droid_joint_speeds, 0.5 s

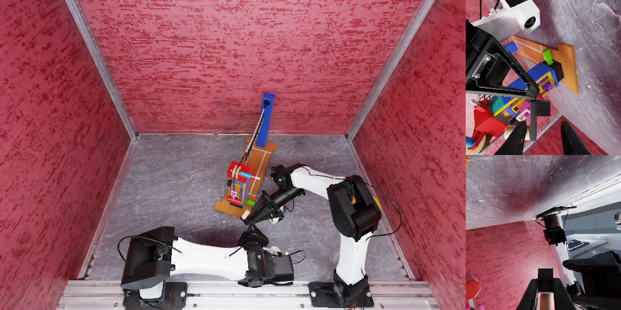R joints 26 113 74 -66 -70 86, 219 -25 126, -49 80 -34, -87 -45 19, 14. L joints -86 98 66 -51 -59 37, 166 -2 145, 86 0 -51, -44 49 -75, 35. Camera -127 61 893, 64 -1 -77, 0 -100 1

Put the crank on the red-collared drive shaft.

[0.00, 0.00, 0.00, 0.00, 0.00, 0.00, 1.00, 0.00, 0.00, 0.01, 0.00, 0.00, 0.00, 0.60]
